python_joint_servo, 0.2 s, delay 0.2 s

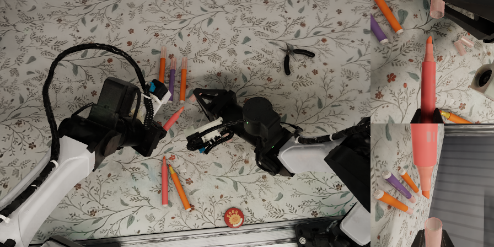R joints 37 106 33 58 -5 -92, 348 -10 103, 70 67 -27, 19 19 96, 14. L joints -28 84 52 -31 22 5, 264 91 105, 18 -53 -83, -65 -70 30, 14. Camera 50 46 849, 30 -2 -96, -9 -100 -1
right.servo_j([0.653, 1.859, 0.582, 1.011, -0.095, -1.611])
right.gripper.move(0.014)
left.servo_j([-0.492, 1.470, 0.901, -0.540, 0.388, 0.085])
left.gripper.move(0.014)

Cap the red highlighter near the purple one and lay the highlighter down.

right.servo_j([0.653, 1.855, 0.572, 1.029, -0.097, -1.611])
right.gripper.move(0.000)
left.servo_j([-0.495, 1.477, 0.927, -0.538, 0.415, 0.097])
left.gripper.move(0.000)
